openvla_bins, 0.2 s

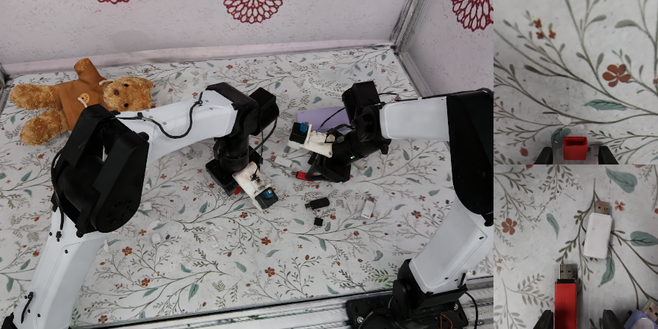R 147 9 806, -50 36 79, 26 -81 53, 36. L -25 46 789, 0 58 81, -77 51 -37, 37. Camera 691, 0 -58 -82

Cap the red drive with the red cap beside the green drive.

128 128 128 128 128 129 104 128 128 128 128 128 128 103
